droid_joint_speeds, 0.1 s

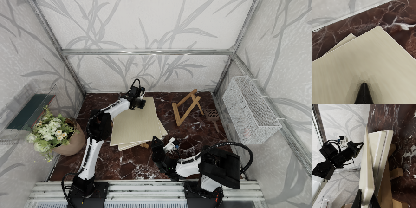R joints 68 88 20 48 50 101, 243 -48 128, 94 27 -23, -20 -14 -97, 11. L joints -24 139 115 -26 -1 0, 568 56 68, 58 -24 -78, -40 -92 -2, 0. Camera -119 -57 880, 64 0 -77, 0 -100 0

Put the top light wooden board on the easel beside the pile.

[-0.03, -0.02, -0.01, -0.08, -0.04, 0.02, 1.00, 0.01, -0.02, -0.05, 0.04, 0.01, 0.00, 0.99]
